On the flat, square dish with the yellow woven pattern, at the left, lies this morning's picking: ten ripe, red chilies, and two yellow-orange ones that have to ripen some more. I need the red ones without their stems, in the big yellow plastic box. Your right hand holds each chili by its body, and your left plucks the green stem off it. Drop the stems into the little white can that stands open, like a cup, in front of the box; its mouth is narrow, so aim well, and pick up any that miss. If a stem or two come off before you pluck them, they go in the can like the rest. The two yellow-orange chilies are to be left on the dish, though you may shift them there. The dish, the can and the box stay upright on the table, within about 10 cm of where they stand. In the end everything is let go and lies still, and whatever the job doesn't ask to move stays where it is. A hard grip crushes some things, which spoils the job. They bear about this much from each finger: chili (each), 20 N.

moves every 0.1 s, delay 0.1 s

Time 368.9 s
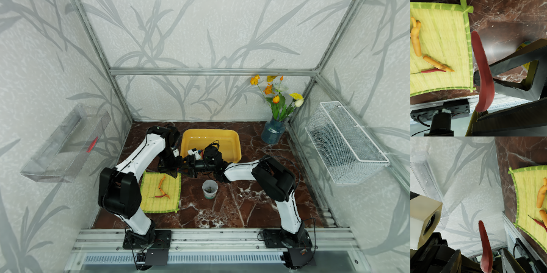C550 R468678352401513500513597478043 L470679341516597480599484501002

R493507499498500499465
R493507499498500499465
R494507499498500499482
R496502500
R497502499 L503500500
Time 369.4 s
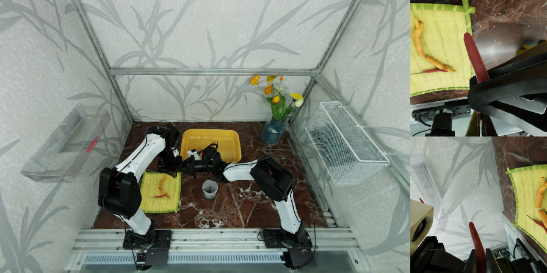C550 R467679352401514500514596476010 L469679341515597480599485501002

R498501499 L504500500
R499501499 L503500498498492499500
L503500497497484501500
L503500497493462506500
L504500497490443509500
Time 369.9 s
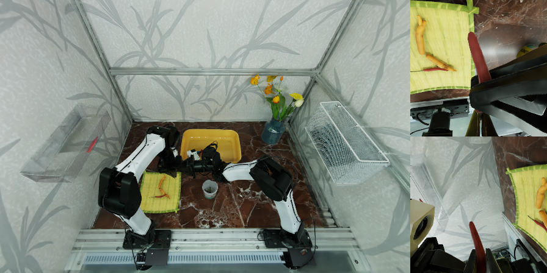C550 R467679352401514500514596475010 L469679341515597481599487509002

L503500497488429512500
L504500497486422514500
L503501490490441510500
L503501484493462506500
R500502498 L501500480497483503500
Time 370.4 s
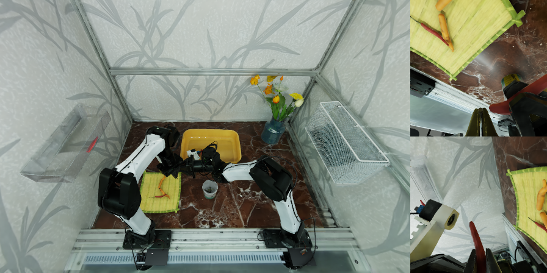C550 R466679352401514501514596476010 L470679340517597480569503573002

L498499479498495502500
R503499502 L497500480498501502500
R502498503 L496499484498504502500
R502498503 L495497486498506502500
R502499503 L494496487498508501500
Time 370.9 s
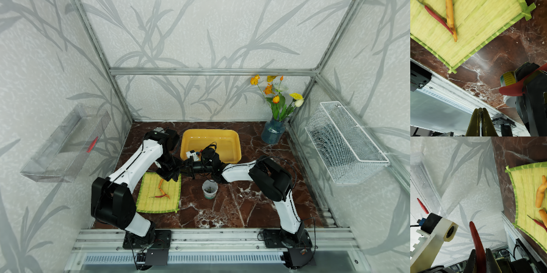C550 R466680351401514500514596475010 L471678335519597483564500577002

R502499502 L493494486498510501500
R501499502 L493493486498510501500
L494493488498508502500
L494495490498505502500
L495496492498503502500
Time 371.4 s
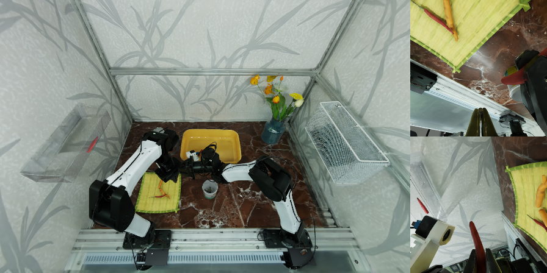C550 R466680351401514499514596475010 L471676333519597483572498570002

L495497492498502502500
L495497493497501503500
L495498493497501503500
L496498494498501503500
L497499496
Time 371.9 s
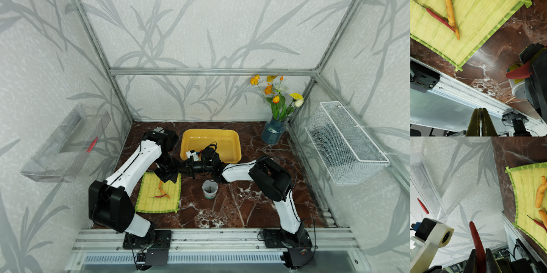C550 R466680351401514500514596475010 L470675332519596481573499568002

L498500498
hold
L498500501
hold
hold
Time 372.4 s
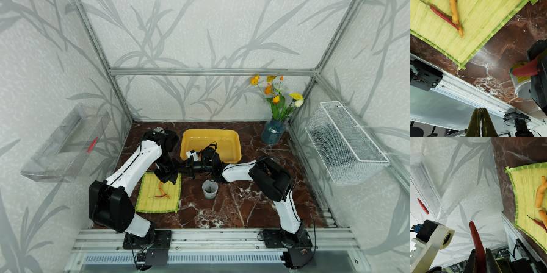C550 R466680351401514500514596475010 L470675331517596480573501568002

hold
hold
hold
R505499511503500495500
R511499523505499489500
R519499533506499486500 L507501502501503500500
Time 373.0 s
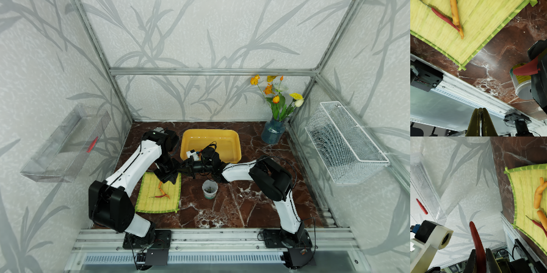C550 R467680353401517500516596477010 L470675331517596480573501568002

R526499536506499485500 L513501503503506501500
R528502529505498486500 L517502504504509501500
R530504523505497486500 L523505507504509502500
R531502520505496486500 L527508510504509502500
R531502518505496486500 L530510512504508502500
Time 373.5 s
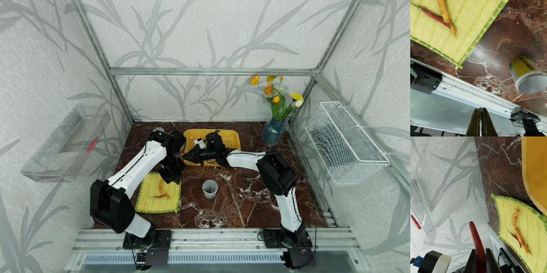C550 R476681370405532503531594483010 L475674331514597481581500559002

R533502519505496486500 L531512512505508502500
R535505518505496486500 L531513512506507502500
R535508516504496486500 L531514512506507502500
R536514515504496486500 L531516512506507501500
R536520514503496485500 L531518512506507501500
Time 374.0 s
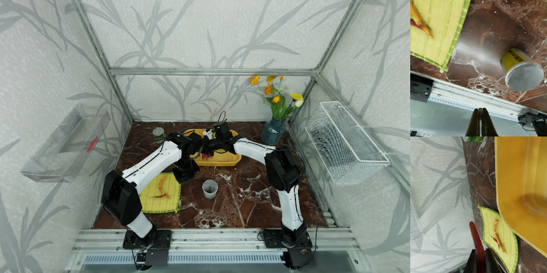C550 R489680382411545506545589493010 L487678332508598485589500546002

R535525513502496485500 L530519512506507501500
R536533513501497484500 L531520512506508502500
R537538513501498483500 L531521512506508502500
R536539512501498483500 L530521511506508501500
R534540511502498483500 L528522510506508501500
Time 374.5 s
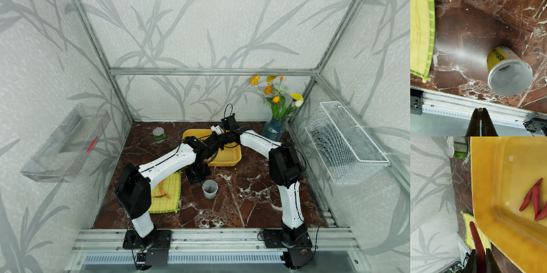C550 R503684390419557509558582500010 L498684333504599489594500533002

R533542510502498484500 L527521510507509501500
R531543508502498484500 L526521510507509501500
R525545506502499485500 L522519509507509501500
R519542503502499486500 L517516509506508501500
R514538501502499487500 L513513509505508501500
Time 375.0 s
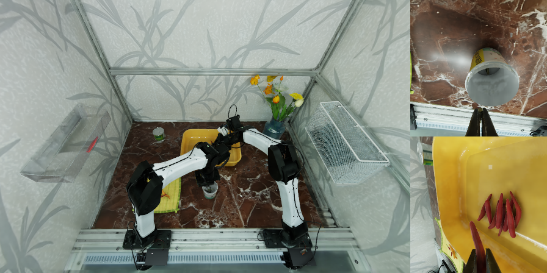C550 R514696396429569512570571505010 L507690334501600494598501522002

R512535499501499489500 L511511508505507500500
R510533497499499491500 L509510507504506500500
R509532495499500491500 L507509506503504500500
R507531494498500491500 L504509505
R506530493498500490500 L503509505
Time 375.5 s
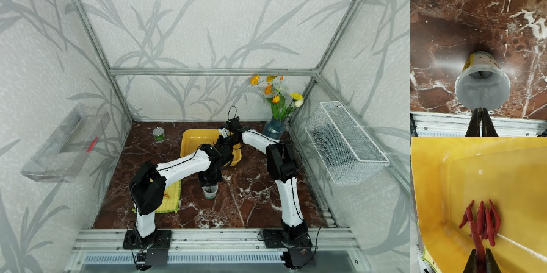C550 R518702398436575516576564510010 L509691335501600499599500515002

R504529493498500491500 L503509504
R503529491499500491500 L503509504
R501528490499500491500 L502508503
R500525489498499492500 L501505502
R500521490497499494516 L500502500500500500516
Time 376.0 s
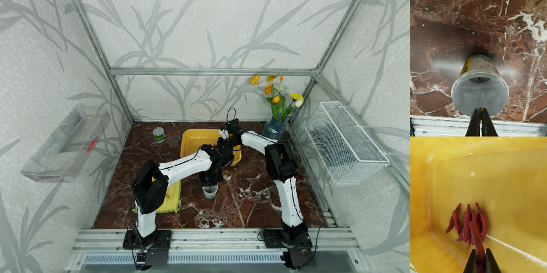C550 R519706399442579518581557511010 L510693336500600499599500514002

R501519491496500496516 L499502499500500501516
R501519491496500496510 L499502499499500501510
R500518491496500497500 L498502499
R500518491496500497500 L498501498
R500516491496500497500 L499500499
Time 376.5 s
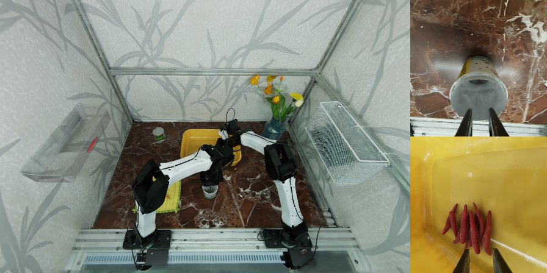C550 R519707399443580519582555512025 L510693336500600500599500514017

R500512492496500498500
R500506495
R501501497
R501500498
R501500498
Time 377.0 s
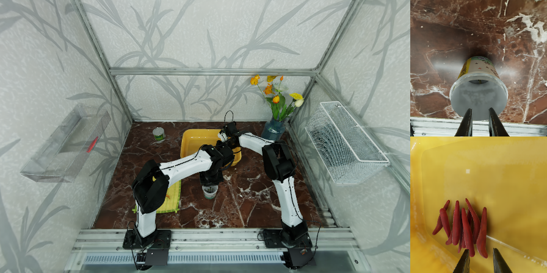C550 R519711397445582516584554511025 L510693336500600500599500514017

hold
hold
hold
R501485498499499507519 L492499499500507499500
R501470496497498514519 L484498499500515499500
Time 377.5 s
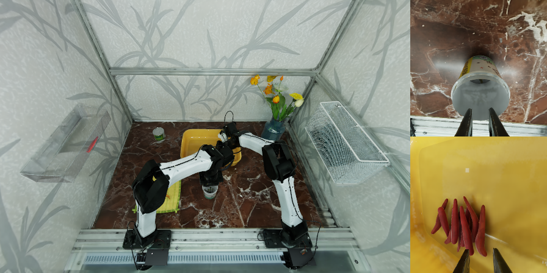C550 R519711396445582515584554510029 L510693336499600499599501513017

R498457489497498518510 L476498497500519499500
R495442486498498520500 L474493500501519497500
R491431484501499521500 L475490501502519496500
R489438491503498518500 L484491502502515496500
R486446485503498517500 L484494501502515496500
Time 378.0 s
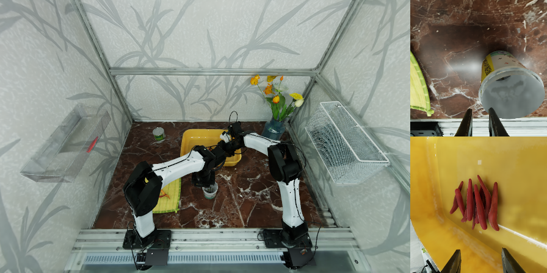C550 R519703390433574509574567505044 L500694335497600497600503493017

R484453479502498517500 L482496500501516496500
R482454470500498518500 L476496499501517496500
R482455479502498516500 L483494501502513496500
R479453480504498518500 L485494501502514496500
R478455477504498519500 L483495500502516496500
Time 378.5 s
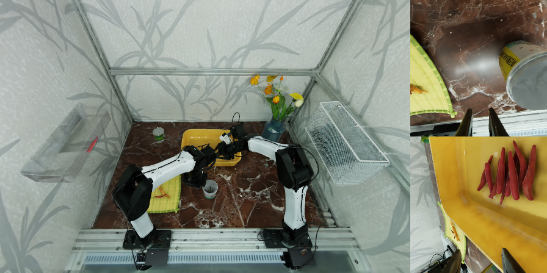C550 R515694380423564505564577502044 L492694334496600496597503476017

R477457468503498519500 L477497499501517496500
R479459477504498517500 L483496501502514496500
R478458478505498518500 L484496501502514496500
R478460477505499519500 L483497500502516496500
R477462468504498520500 L477498499501517496500
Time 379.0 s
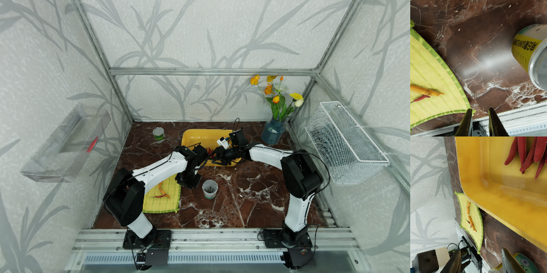C550 R509688368415552503552585499044 L483694334496600496592502460017

R479462476505498518500 L483497501502514496500
R479460477505498520500 L482498501502516496500
R480460476505499522500 L479499499502518497500
R481463471504499522500 L476500499501518497500
R481463471504498525500 L472500500502521496500
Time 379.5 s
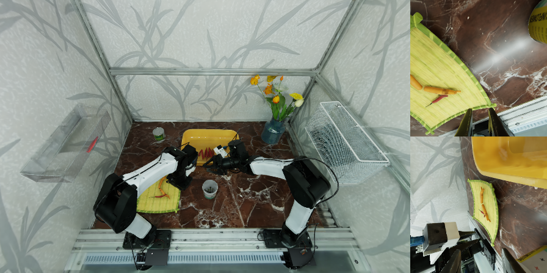C550 R503687354408539500539592494044 L474694333496600495583500445017

R483460476505499528500 L467501499501525497500
R488460487506499524500 L462504498501528497500
R491462496507499519500 L462504499502530497500
R493468504508500513500 L462507499502531497500
R496477503507499509500 L462508500503532497500
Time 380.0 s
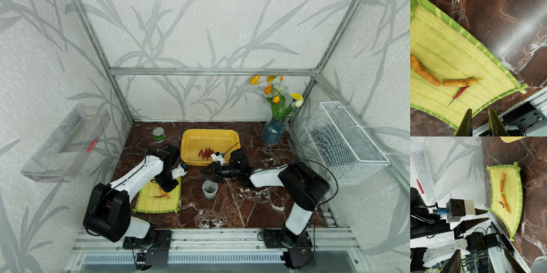C550 R499681346402520500520598493044 L459696332497600493567497426017

R498485501505499506500 L464510502503532498500
R498488501505499504500 L468511502503531498500
R499491501504499503500 L476509504504526498500
R499494500503500502500 L481508504504524498500
R499495500 L484507505505521498500
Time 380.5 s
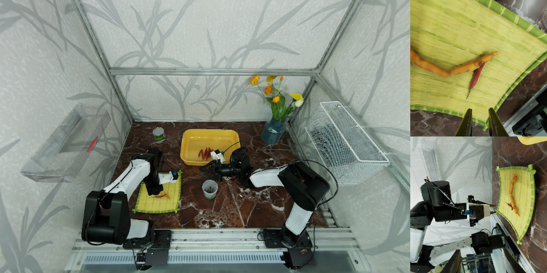C550 R498678347401515500515599496044 L444700330496600491542494409017

R500497501 L486507505505518499500
L488506505504515499500
L491505505504512499500
L492504505504512499500
L493506503503513499500
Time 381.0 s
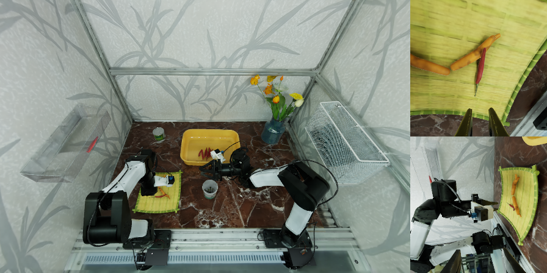C550 R498677347401514500514599498044 L439702330496600493524494403017

L493506502503513499500
L493506502503514499500
L495505503503511499500
L497503503503507499500
L499502503503504500500
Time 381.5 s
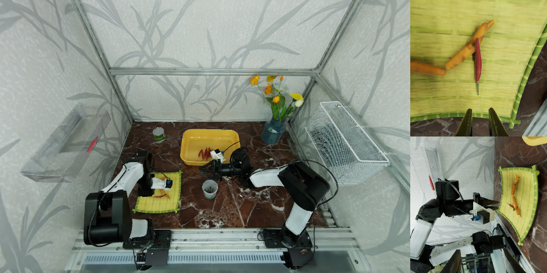C550 R498677347401514500514599498044 L436704330496600494510494401017

L500502502502502500500
L500502502
L501502502
L501501501
hold
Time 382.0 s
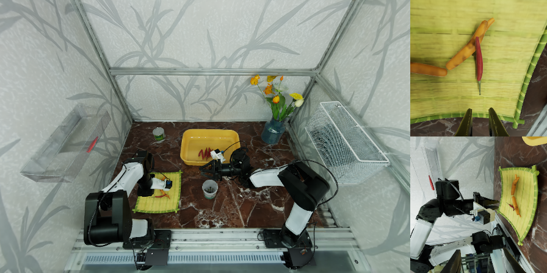C550 R498677347401514500514599498044 L436705331495600495507495400017

hold
hold
hold
hold
hold
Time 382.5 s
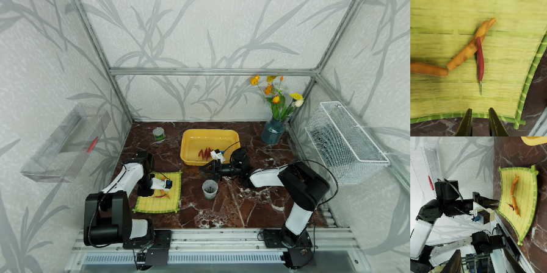C550 R498677347401514500514599497044 L436705331495600496507496400017

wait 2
L500507499
L500515498
L500520499
L499519501
L499517504
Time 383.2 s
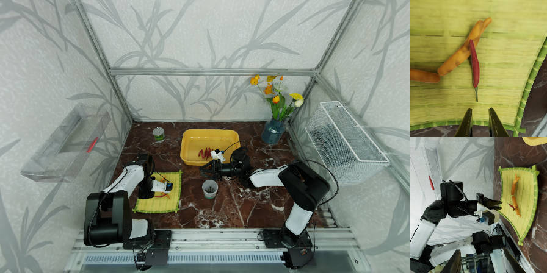C550 R498677347401514500514599498044 L436709329495600495507495400017

L499515505
L499512504
L499511503
L499510502
L498511502
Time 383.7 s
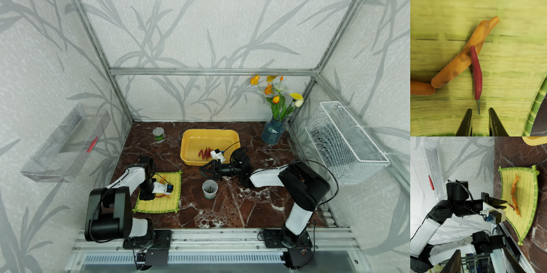C550 R498677347401514500514599498044 L436713330495600496507496400017

L498511502
L499508502
L499505501
L499503501
L499503500
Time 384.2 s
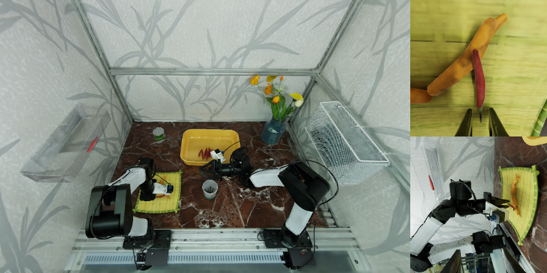C550 R498677347401514500514599498044 L436716330495600497507497400017

L499502500
L499502499
L500502499
hold
hold
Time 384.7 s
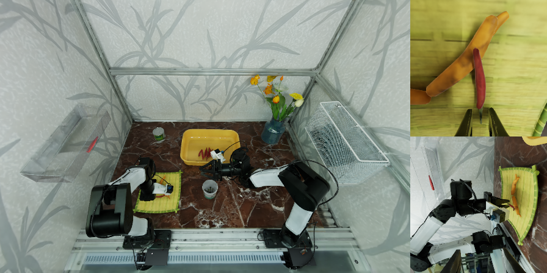C550 R498677347401514500514599498044 L436716330495600496507496400017

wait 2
L500500500500500499495
L500500500500500499495
L500500501500500499495
L500501502501500500495
L500500502501500500495
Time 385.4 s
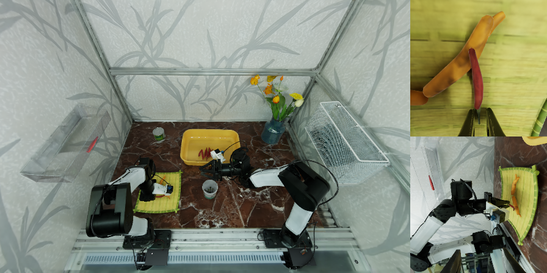C550 R498677347401514500514599498044 L436716329496600495507495400011

L500500503502500500495
L500501504502500500495
L500501504
L500500505
L500500504
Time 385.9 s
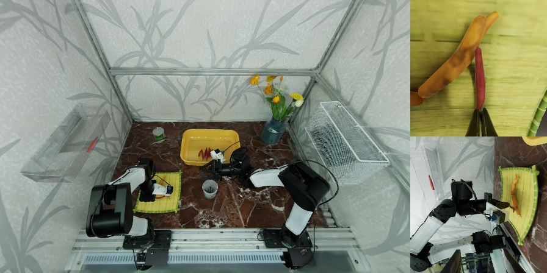C550 R498677347401514500514599498044 L436716329496600494507494400002

L500500504
L500496504502500500508
L500491503
L500475503
L500460501
L503454500499492500500
L506457495495484499500
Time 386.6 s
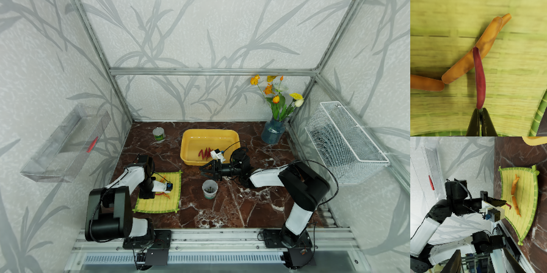C550 R498677347401514500514599498044 L436710333495600500507501400002

L511465488491477498500
L513468486490473498500
L517470486490472498500
L518471487490471498500
L519471489490470498500
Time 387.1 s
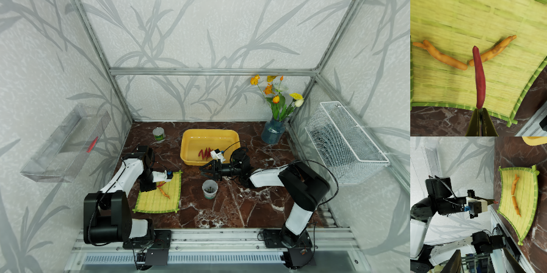C550 R498677347401514500514599498044 L439698335498600498532499405002

L520472490490469499500
L521473491490469499500
L522474491490469499500
L523476491490469499500
L524477492491469499500
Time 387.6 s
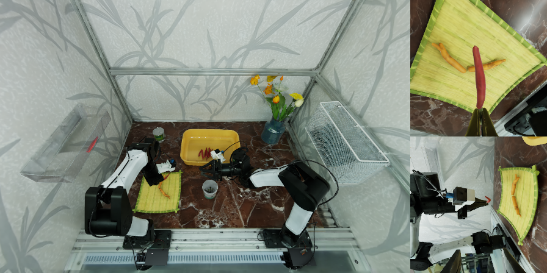C550 R498677347401514500514599498044 L447690337503600493561493421002

L525478493491469499500
L525479494491469500500
L525480495491468500500
L525481495491468500500
L524482495492469500500
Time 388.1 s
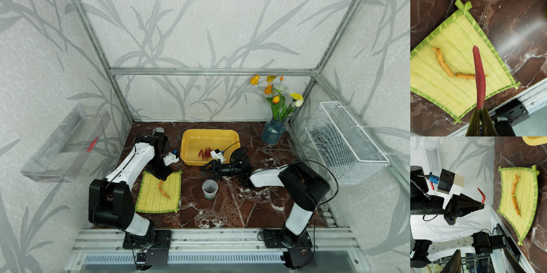C550 R498677347401514500514599498044 L457685340509599490583487446002

L522483495492471501500
L517485494493477501500
L514487494493479501500
L511489494494481501500
L510489494494483501500
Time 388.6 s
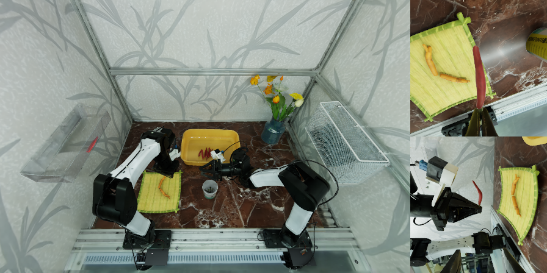C550 R498677347401514500514599498044 L465682342514598489594483472002

L509489494495485502500
L506490494495489502500
L506490494495487502500
L506490494495484502500
L507490494495483501500
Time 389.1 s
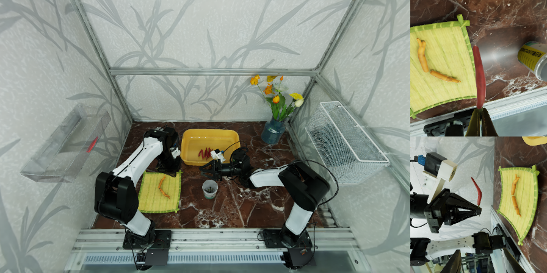C550 R498677347401514500514599498044 L468681343516598488598482488002

L505491494495487501500
L502492494496491501500
L500492494497495502500
L499492494498497502500
L499492494498498502500
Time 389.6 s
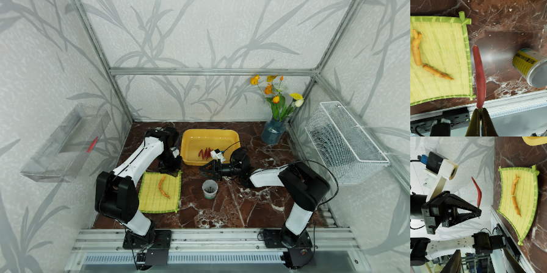C550 R498677347401514500514599498044 L470681342518598488598481500002

L499492494498499502500
L499493494
L498496494
L497498496
L497499498
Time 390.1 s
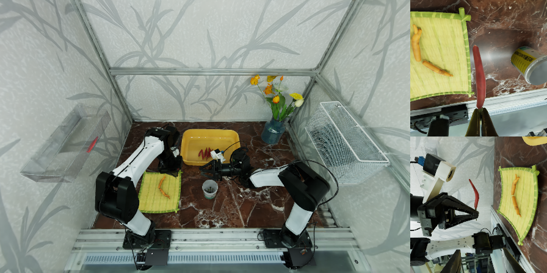C550 R498677347401514500514599498044 L471679341518597486598482501002

L498499500
hold
hold
hold
R487500504497500500500
R474500508494500500500
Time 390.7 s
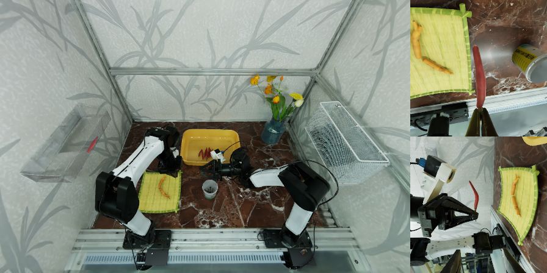C550 R498677347401514500514599498044 L470679341518597485598483502002

R460503510493500500500
R455513510490501498500
R455520509489502496500
R470519507490503496500
R470518507491503497500
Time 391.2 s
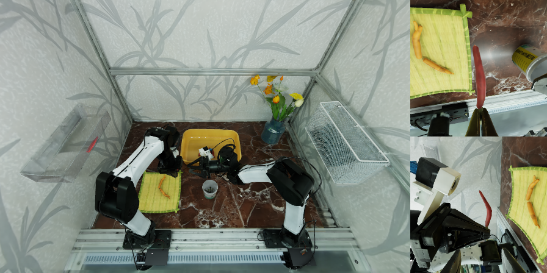C550 R483674349401511498511599494044 L470679341517597485598483502002

R467519507490504497500
R463520507490503497500
R465521504489503496500
R469521504488503496500
R477518502490502496500 L506499500
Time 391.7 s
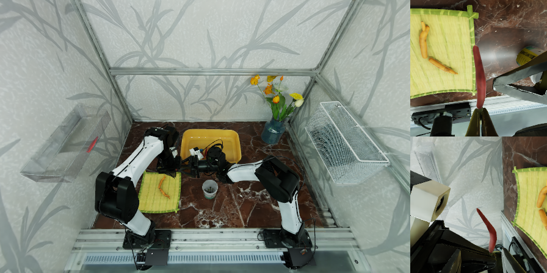C550 R470676351401511499511598487044 L468679341515598486599486502002

R486517499492501497500 L505499500
R493514497495500497500 L505500501
R495512497496499498500 L503500502
R495512496497499498463 L502500502
R495511496497499498463
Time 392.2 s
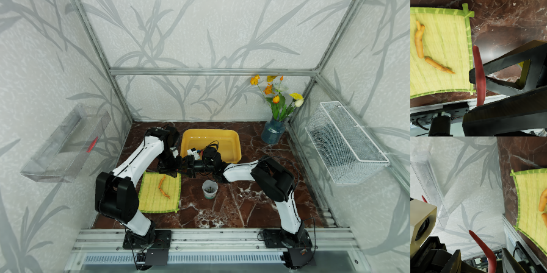C550 R467677352401513502512597481035 L470679341517598486599484502002

R496511497498499498482
R497500500 L499502498
R498499500 L499502498
R498499500 L499502498
L500502498
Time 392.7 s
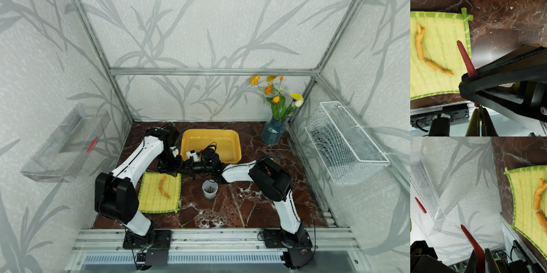C550 R466681351401515500515597478008 L470678341517598487599483502002

L500502497497492501500
L500502495496484502500
L500502495492462505500
L500502495489444508500
R500497501 L501501497487430509500
